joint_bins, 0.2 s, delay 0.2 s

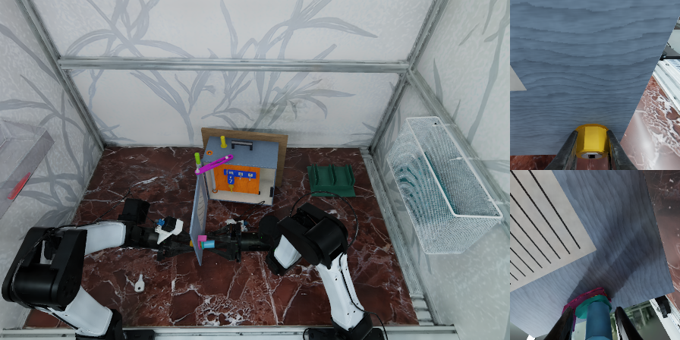R joints 39 125 39 84 -52 116, 249 67 109, -1 100 0, -45 -1 -89, 36. L joints -4 91 37 -17 72 71, 243 122 111, 0 -96 -29, -100 0 -2, 27. Camera -151 -43 902, 65 -2 -76, -1 -100 2

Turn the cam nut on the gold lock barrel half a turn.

125 128 125 133 124 125 102 128 128 128 128 128 128 141
